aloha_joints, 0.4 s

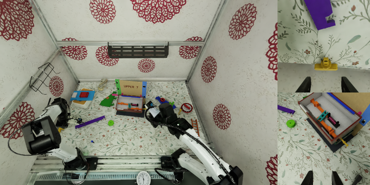R joints 29 53 47 -37 -12 -9, 233 -132 211, 55 54 -64, 70 -71 1, 25. L joints 26 92 57 -49 -18 110, 241 480 72, -2 34 -94, -100 -9 -1, 43. Camera -130 -64 879, 64 0 -77, -1 -100 0
[0.446, 1.599, 1.003, -0.861, -0.319, 1.928, 0.46, 0.513, 0.918, 0.815, -0.643, -0.206, -0.159, 0.26]

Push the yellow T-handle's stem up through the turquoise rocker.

[0.472, 1.678, 0.952, -0.734, -0.343, 1.934, 0.46, 0.513, 0.918, 0.815, -0.643, -0.206, -0.159, 0.26]
